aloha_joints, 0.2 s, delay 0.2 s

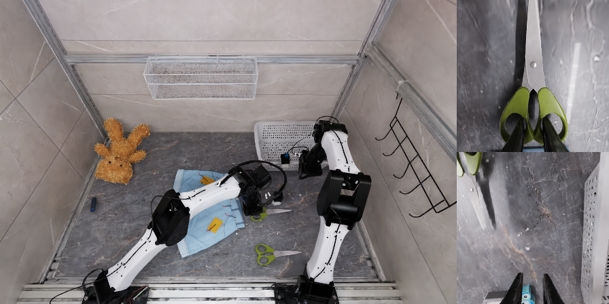R joints -10 120 110 -81 -11 -96, 399 -346 133, 1 20 -98, 100 -9 -1, 23. L joints -54 147 132 -61 12 30, 292 -167 35, -1 -30 -95, -100 -6 3, 19. Camera -120 -49 883, 65 -1 -76, -1 -100 1
[-0.943, 2.557, 2.301, -1.063, 0.206, 0.525, 0.21, -0.180, 2.096, 1.917, -1.417, -0.192, -1.677, 0.25]

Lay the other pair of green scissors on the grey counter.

[-0.950, 2.593, 2.305, -1.038, 0.165, 0.516, 0.37, -0.180, 2.096, 1.917, -1.417, -0.192, -1.677, 0.24]
